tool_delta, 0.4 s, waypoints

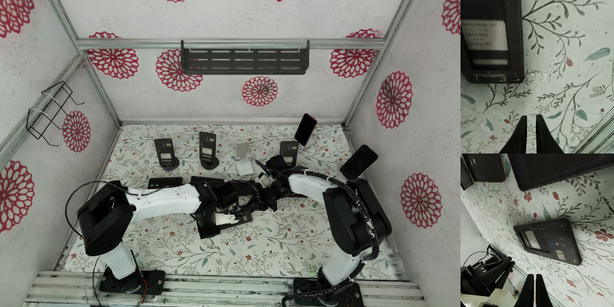R 49 796 397, -69 72 -8, 72 67 -20, 2. L -92 818 318, -3 100 -1, 27 0 -96, 10. Camera 867, -2 78 63, 100 2 0

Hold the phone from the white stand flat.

R506506510502502498499 L508496504500501500499
